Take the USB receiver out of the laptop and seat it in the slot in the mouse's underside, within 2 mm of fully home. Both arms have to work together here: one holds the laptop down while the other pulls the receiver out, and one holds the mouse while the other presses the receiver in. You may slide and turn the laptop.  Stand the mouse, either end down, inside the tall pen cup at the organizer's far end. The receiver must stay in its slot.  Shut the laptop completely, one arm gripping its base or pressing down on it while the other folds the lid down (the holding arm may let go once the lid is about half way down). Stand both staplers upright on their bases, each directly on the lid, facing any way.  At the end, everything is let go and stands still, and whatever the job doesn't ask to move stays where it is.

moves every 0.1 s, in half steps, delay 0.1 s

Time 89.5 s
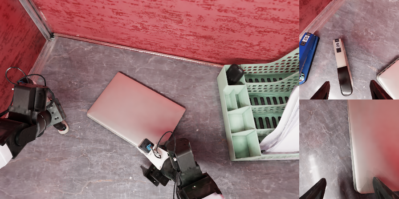C567 R502678277444573538558502581080 L419665312479585548590498544066

R527424448 L471500515492466500500
R533442439 L473500517494468501500
R540450427 L478492513499476502500
R540456427 L484482512503484503500
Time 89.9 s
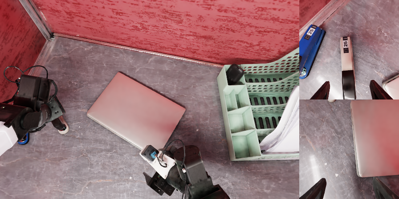C567 R506668268443572540558500582080 L417670312474589536583501556066

R539460431 L489472513509490504500
R527468450 L490470517511494504500
R521472458 L490470519512496505500
R519476460 L490470519512496505500
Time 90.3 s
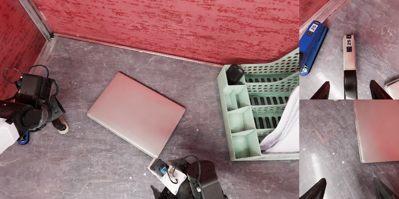C567 R511664261444573540558500581080 L416669312473589536582502558066

R519476460 L494472518509496504500
R516472465 L495478514509498502500
R514476470 L497486507
R512482473 L498494500
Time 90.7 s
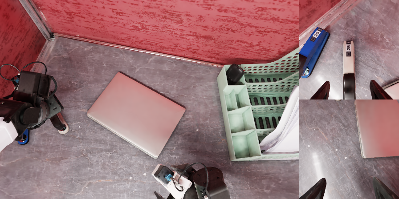C567 R513661258444572540558500582080 L416667314471588538581501559066

R512484473 L500496500
R511484475 L500496500
R511482475
R509484477
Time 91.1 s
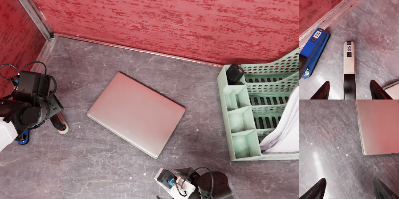C567 R514659255444573539558500582080 L415666314471587539581501559066

R506486482
R503490487
R504492489
R502490489 L501504498
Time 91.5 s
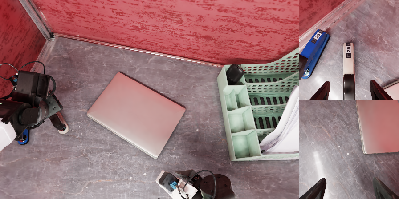C567 R515659254444573539558501582080 L415666314471587540581500559066

R502490489 L501504498
R502490491
R501494496
hold
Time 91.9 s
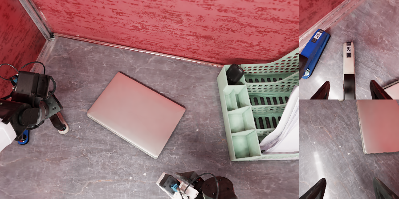C567 R515658253443572540558500582080 L415666314471587540581500559066

hold
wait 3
L502518500
L500534500
L500554502
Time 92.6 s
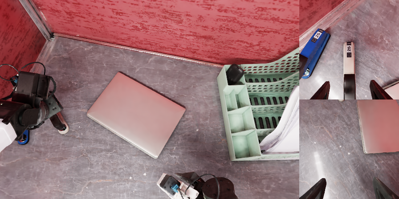C567 R515658253443572539557500582080 L415668313471587539581501559066

L502560508
L503558512
L501546514
L501542512
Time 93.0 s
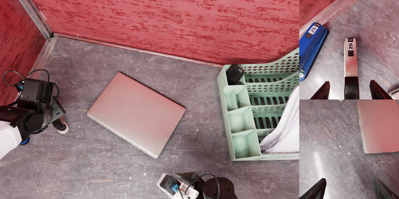C567 R515658253443572539557500582080 L415674313471587540581500559066

L501538512500502500500
L502542510
L501544506
L501542506
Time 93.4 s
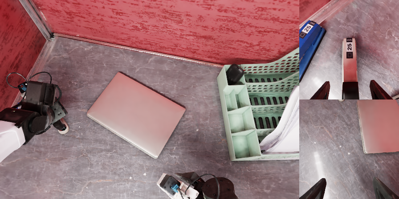C567 R515658253443572539557500582080 L415678314471587541581500559066

L501538506
L501536506
L501536504
L500532502
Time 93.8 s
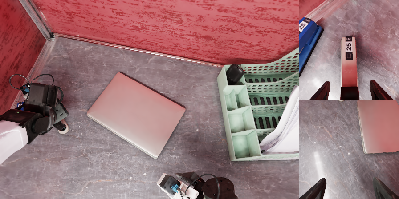C567 R515658253443572539557500582080 L415680314471586541581499559066

L500526502
L500522502
L500522502
L500522500494502501500
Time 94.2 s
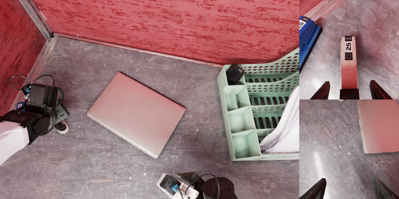C567 R515658253443572539557500582080 L415681315471586541581499559066

L500522500494502501500
L500518500
L500508502
hold
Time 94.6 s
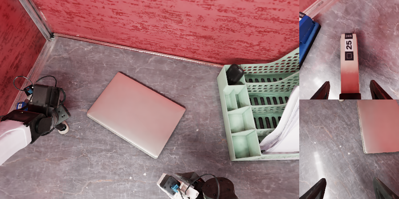C567 R515658253443572539557500582080 L415684314471587539581501558066

L501498504
L501498504
L501496504
hold
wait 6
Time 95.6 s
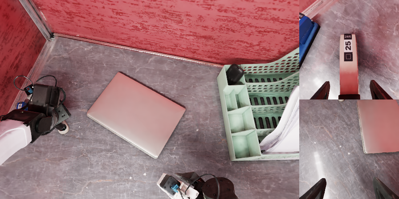C567 R515658253443572539557500582080 L415683315471587540581501558066

hold
hold
L500502498500500500460
L500502498500500498460
L500502498500500498460
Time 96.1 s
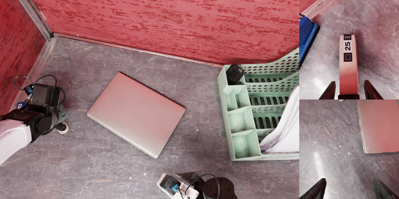C567 R515658253443572539557500582080 L415683315471587540581501558026

L500502498500500500473
L501502498500500500476
L501500498500500500476
L501482498500500500476
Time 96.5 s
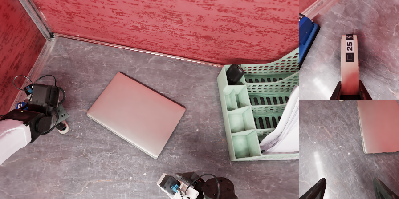C567 R515658253443572539557500582080 L415683315471587539581501558025

L501466498
L525436500500516500490
L546408505500530500490
L583388511504544501490
L611374519510552500490
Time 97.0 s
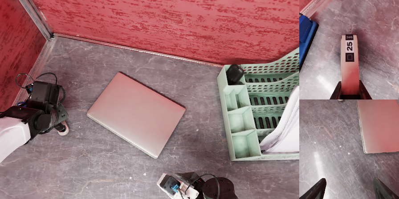C567 R515658253443572539557500582080 L422677314476590538588504547025

L617386518512548499490
L606408512510540500490
L590426506508534500490
L561440504508524500490
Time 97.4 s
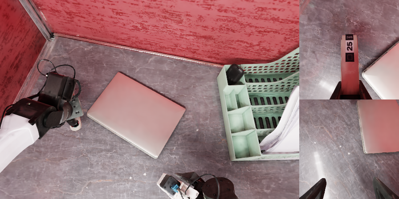C567 R515658253443572539557500582080 L439667316486589543596502526025

L565446507508522500490
L574452509508524500490
L590452514510526500490
L575462513510522498490
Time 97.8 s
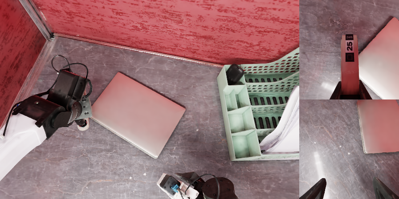C567 R515658253443572539557500582080 L448663316491589545599502516025

L575470511508522498490
L577472511506524499490
L590470514508528498490
L577470513510524498490
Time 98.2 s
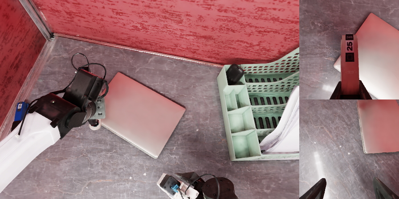C567 R515658253443572539557500582080 L461663316497589545600502502025

L580476510510526498490
L583482511510526498490
L594484515510530498490
L577482515509524496490
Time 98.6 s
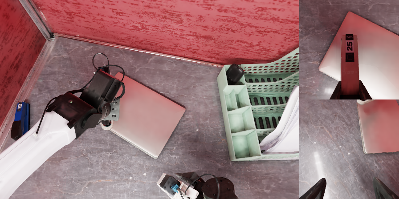C567 R515658253443572539557500582080 L471664316502590544600502491025

L579490512509530494490
L577498515511534493490
L578500517513534493490
L566512519515528492490
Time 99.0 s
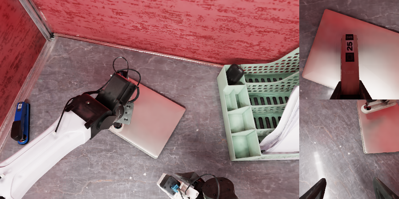C567 R515658253443572540557500582080 L481670315508591541597503474025

L558512519514524490490
L546512520516518490490
L533508517512512491490
L524512515511508493490
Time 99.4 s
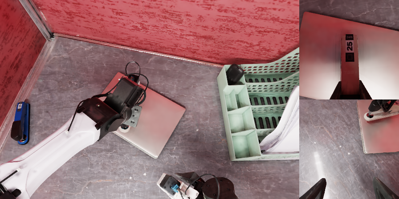C567 R515658253443572539557500582080 L485675315513590541594502467025

L522508515511506493490
L522504513513504493490
L520502514511504493490
L520502514511502493490
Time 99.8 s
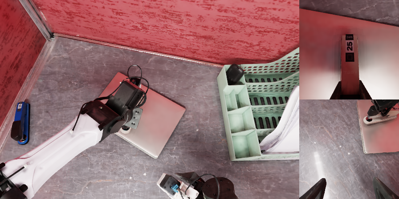C567 R515658253443572539557500582080 L485678316514590542594501466025

L517502512511502493490
L516506508509502494490
L514512507507502496490
L511508504505502497490
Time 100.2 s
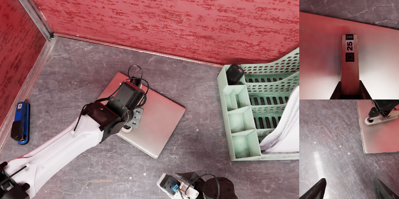C567 R515658253443572539557500582080 L486679317516588544594501466025

L511508502
L510506500
L508506500
L508506500
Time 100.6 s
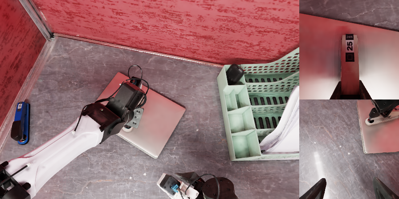C567 R515658253443572539557500582080 L487679317516588545594500466025

L508506498
L508506498
L506504499
L505504497
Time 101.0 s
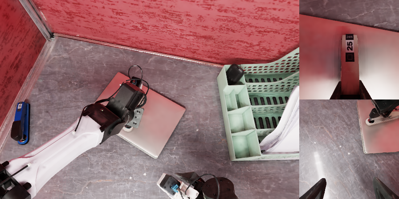C567 R515658253443572539557500582080 L487679318517587546594500466025

L505504497
L503504497
L501504498
L501504498
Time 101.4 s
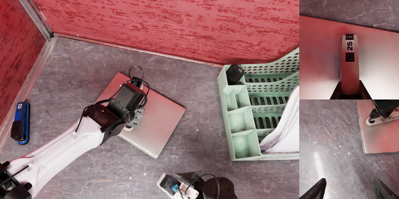C567 R515658253443572539557500582080 L487679318517587546594500465025

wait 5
L500502498498500500540
L500500498498500500540
L500476498498500500534
L494446501
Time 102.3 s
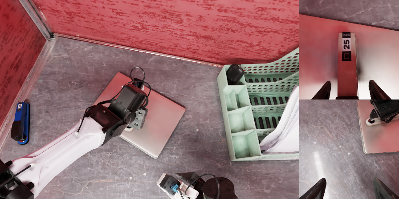C567 R515658253443572539557500582080 L488681316517588544593500464065

L482404504501494498500
L474368504503492495500
L437352496503484493500
L441372493504486493500
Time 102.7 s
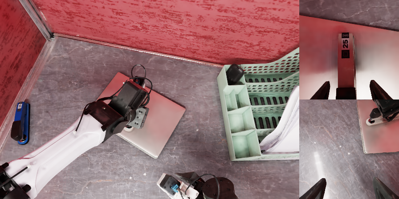C567 R515658253443572539557500582080 L488673316516589543593500464066

L412374492504480491500
L402400492503480493500
L392420486499480494500
L389434481499482496500
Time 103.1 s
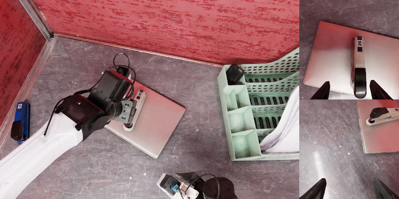C567 R515658253443572539557500582080 L474659316515588545596497473066

L420446482499486496500
L422452483501488496500
L416454485503490495500
L401454482503488495500
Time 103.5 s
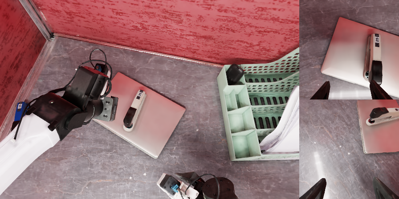C567 R515658253443572539557500582080 L465658314513589544598496479066

L418450491505490497500
L422450492508492498500
L419458486506494499500
L405466481504492499500
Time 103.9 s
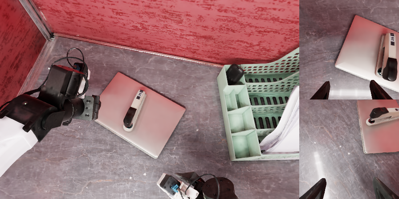C567 R515658253443572539557500582080 L453656313511589544599495484066

L421462488506492499500
L422464490506492499500
L421468486506494499500
L410474482506494499500
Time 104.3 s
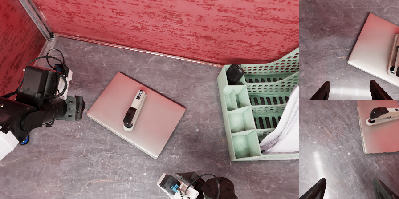C567 R515658253443572539557500582080 L441655312509589544599495490066

L423470487506494501500
L428468490508494500500
L426472491510494500500
L412478486508494500500
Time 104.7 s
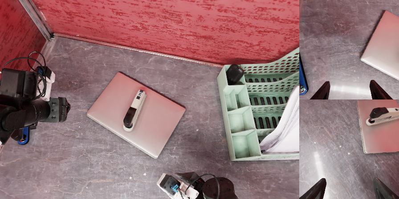C567 R515658253443572539557500582080 L429657311506590543600495495066

L426472491510494500500
L429472496513494501500
L429478494513494501500
L416484491511494502500
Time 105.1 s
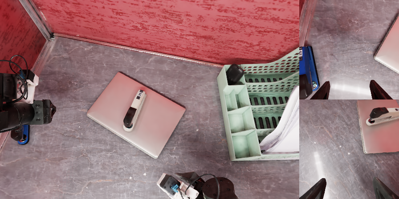C567 R515658253443572539557500582080 L417659310504590543600496500066

L429478494511494502500
L434480497513494503500
L432486498514494505500
L424492493513492503500
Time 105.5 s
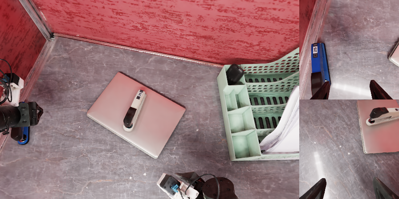C567 R515658253443572539557500582080 L405663308501590543600497506066

L431486496514492505500
L442484499514494505500
L455484502514496505500
L457488502511496504500
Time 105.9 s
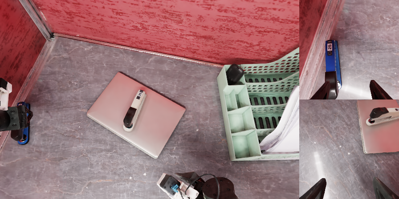C567 R515658253443572539557500582080 L397665307498590544600498510066

L457488500511494504500
L463488500509496504500
L469490499509496504500
L473490500507496503500
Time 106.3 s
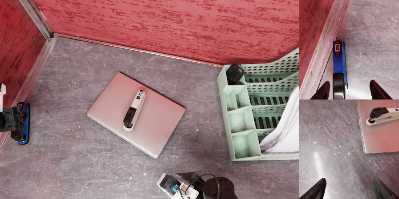C567 R515658253443572539557500582080 L392666307495589546599499513066

L473492498507496503500
L473492500507496503500
L473496498505496503500
L477494499
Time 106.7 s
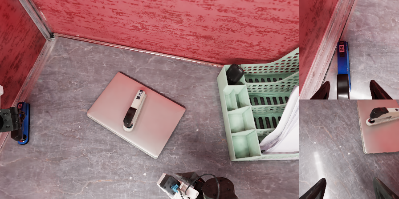C567 R515658253443572539557500582080 L390667307494588547599499514066

L482490500
L485488499
L487488497
L487488497
L487488497
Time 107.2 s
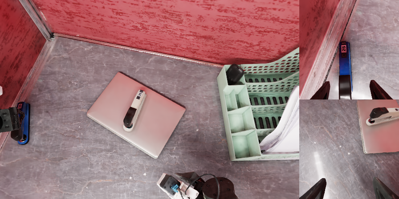C567 R515658253443572539557500582080 L389667307493588547599500515066

L489488498
L496488499
L500488500
L500488500
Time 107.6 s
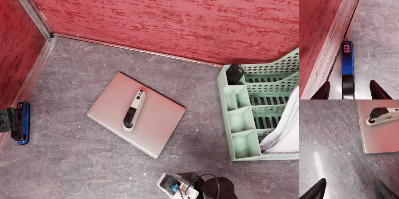C567 R515658253443572539557500582080 L388667307493588547599500515066

L500488500
L500490500
L500492500
hold
hold
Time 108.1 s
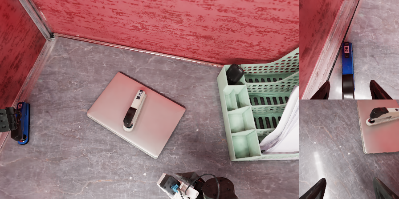C567 R515658253443572539557500582080 L388666307493587548599500515066

hold
L498518500
L498534500
L496554501
L497560505
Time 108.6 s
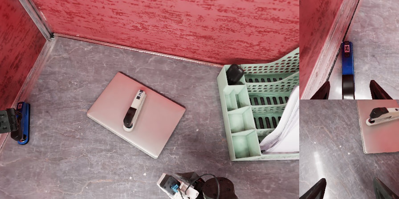C567 R515658253443572539557500582080 L388669306493587548599500515066

L494560510500498500500
L495546512
L495542512
L495538512
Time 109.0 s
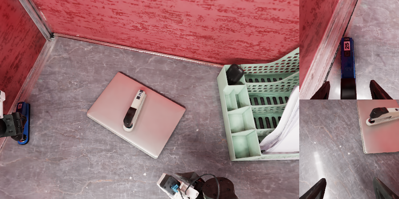C567 R515658253443572539557500582080 L387675307492587549599500515066

L496540507
L497544503
L499540502
L497538503
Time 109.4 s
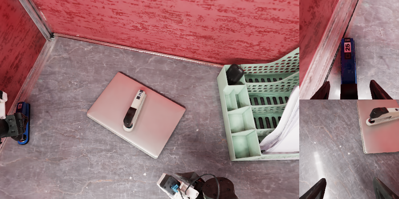C567 R515658253443572539557500582080 L387678307492587549599500515066

L497538503
L499536502
L499532502
L500526500
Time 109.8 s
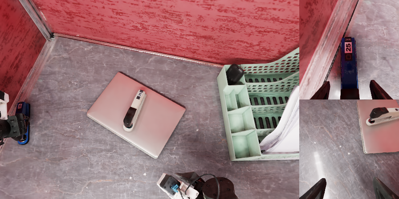C567 R515658253443572539557500582080 L387681307492586550599500516066

L500522500
L500522498
L501524498
L501524498
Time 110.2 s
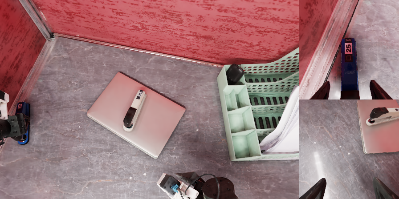C567 R515658253443572539557500582080 L386681308492587550599500516066

L501520498
L501512498
hold
hold
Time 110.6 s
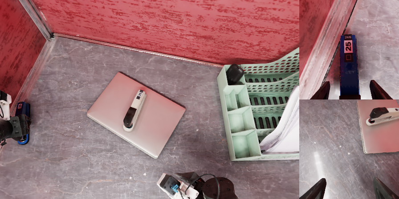C567 R515658253443572539557500582080 L387683307492587548599500516066

hold
L500502500500498500460
L500502500500498500460
L500502500500498500460
